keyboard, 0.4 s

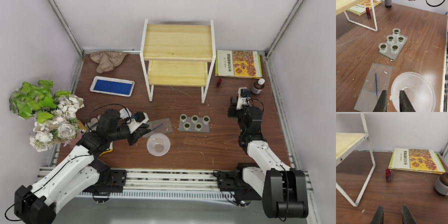R 292 798 476, -7 27 96, 100 0 7, 24. L -105 792 328, 79 51 33, 39 0 -92, 17. Camera 949, -2 89 46, 100 2 0

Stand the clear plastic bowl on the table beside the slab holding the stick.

esc
